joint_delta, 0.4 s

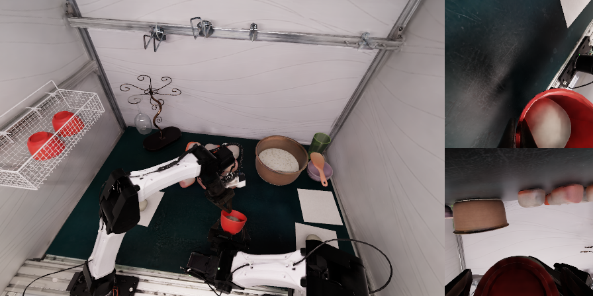R joints 81 88 43 -33 72 -96, 200 -84 119, 95 -10 -30, 13 99 8, 86. L joints -44 121 109 -70 33 -3, 250 -67 133, -30 -48 -83, -60 -58 55, 7. Camera -91 -58 804, 69 4 -72, 10 -99 4

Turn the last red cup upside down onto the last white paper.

R500499500505502497484 L500500500499500500493
